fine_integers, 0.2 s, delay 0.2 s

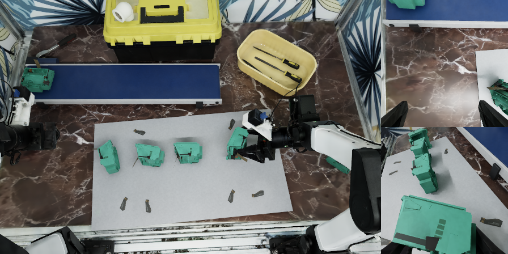R 287 -142 77, 10 86 -50, 96 -22 -18, 69. L 289 395 144, 42 -1 -91, 0 -100 1, 93. Camera -4 6 871, 39 -1 -92, -2 -100 0
28670,-14234,7651,-18133,-12936,-8596,6942,28916,39451,14353,30530,-1,6756,9257

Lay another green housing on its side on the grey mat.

27989,-11762,6844,-15717,-14831,-9793,5658,28917,39455,14357,30531,4,6759,9250
